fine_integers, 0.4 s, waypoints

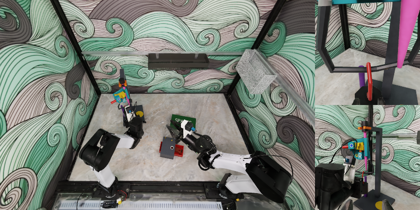R 256 -13 274, 60 76 25, 79 -62 0, 33. L 412 248 165, 87 48 -8, 49 -87 0, 21. Camera -123 49 879, 64 1 -77, 0 -100 0
25641,-1258,27375,-14250,-6969,-18504,3339,41222,24791,16528,-20220,-5294,-18662,2123

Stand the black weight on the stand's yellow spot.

25636,-1247,27377,-14246,-6968,-18495,3367,43164,25589,16297,-20249,-5402,-18549,2200
